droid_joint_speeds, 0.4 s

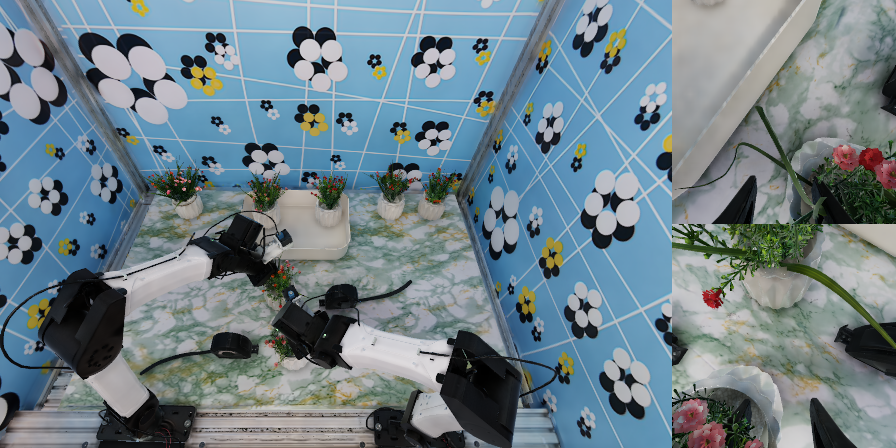R joints 64 81 47 -28 19 25, 196 -36 86, 48 25 -84, 54 -84 6, 42. L joints -30 100 68 -26 9 21, 360 63 92, 36 -40 -84, -80 -60 -6, 41. Camera -101 -96 873, 62 -1 -78, 2 -100 3

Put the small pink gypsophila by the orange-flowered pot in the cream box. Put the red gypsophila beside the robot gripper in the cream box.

[0.00, 0.03, -0.03, 0.07, 0.00, 0.00, 0.54, 0.00, 0.03, -0.02, 0.05, 0.00, 0.00, 0.55]
